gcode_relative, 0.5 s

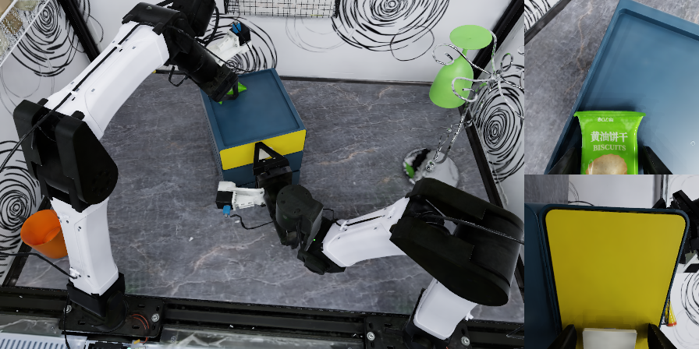R 299 23 193, 92 39 -1, 0 4 100, 54. L 446 112 236, 37 -34 -86, -70 -71 -2, 53. Camera -117 -7 763, 54 4 -84, 7 -100 0

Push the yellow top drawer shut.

T1 G91 G1 X-14.3 Y-11.3 Z2.7 A0.9 B-0.3 C-1.7 S54.3
T2 G91 G1 X-1.5 Y-3.2 Z29.3 A-3.8 B-1.5 C0.3 S53.7
